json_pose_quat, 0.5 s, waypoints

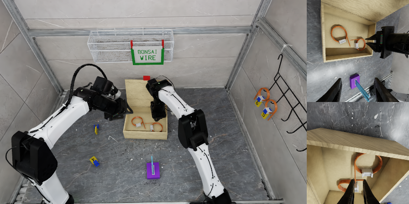R 436 -76 90, 1 9 -100, -99 -14 -2, 17. L 373 70 218, 23 -55 -80, 3 -82 57, 55. Camera -129 -58 885, 65 0 -76, -1 -100 -1
{"right": {"position": [0.436, -0.076, 0.090], "rotation": [0.038, -0.755, 0.654, 0.026], "gripper": 0.017}, "left": {"position": [0.373, 0.070, 0.218], "rotation": [0.295, 0.948, 0.048, 0.109], "gripper": 0.055}}

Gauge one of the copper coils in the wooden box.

{"right": {"position": [0.442, -0.076, 0.102], "rotation": [0.060, -0.749, 0.659, 0.020], "gripper": 0.016}, "left": {"position": [0.305, 0.097, 0.174], "rotation": [0.387, 0.914, 0.061, -0.103], "gripper": 0.056}}
